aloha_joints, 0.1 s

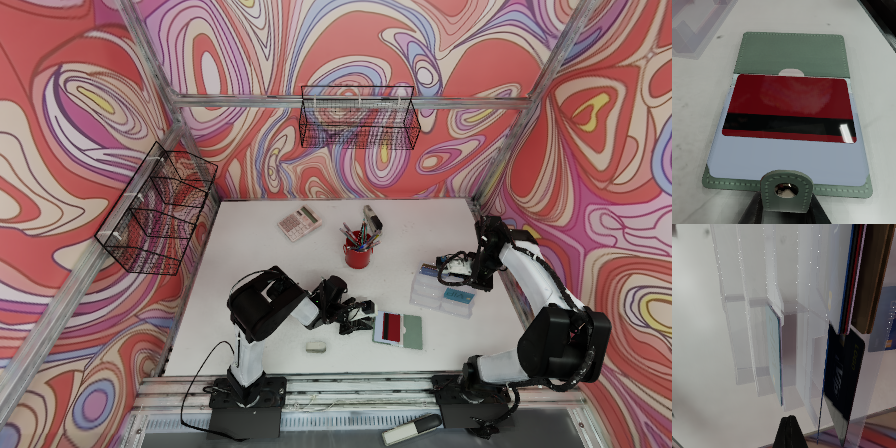R joints -7 83 68 -69 2 -80, 260 -336 138, 9 -3 -100, 95 -30 9, 0. L joints -45 111 35 32 43 32, 184 -41 13, -10 -85 -51, -99 11 2, 21. Camera -124 74 888, 63 -1 -77, -2 -100 1
[-0.785, 1.930, 0.607, 0.560, 0.746, 0.567, 0.23, -0.119, 1.446, 1.180, -1.207, 0.027, -1.389, 0.00]

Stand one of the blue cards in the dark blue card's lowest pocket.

[-0.785, 1.930, 0.607, 0.560, 0.746, 0.567, 0.15, -0.138, 1.496, 1.240, -1.214, 0.028, -1.423, 0.00]
